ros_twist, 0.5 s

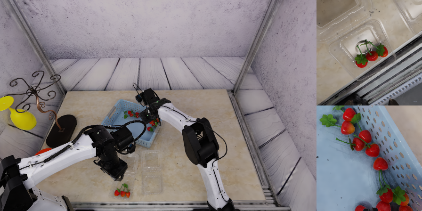R 467 -2 98, 46 29 -84, 62 -78 7, 0. L 134 103 137, -16 -8 -98, -59 -79 16, 31. Camera -131 -67 874, 66 0 -75, 0 -100 -1

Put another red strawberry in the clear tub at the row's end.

right_twist: {linear: {x: -0.006, y: -0.005, z: 0.016}, angular: {x: 0.00, y: 0.00, z: 0.00}}
right_gripper: {position: 0.000}
left_twist: {linear: {x: -0.001, y: 0.001, z: 0.001}, angular: {x: -0.01, y: 0.01, z: -0.01}}
left_gripper: {position: 0.032}
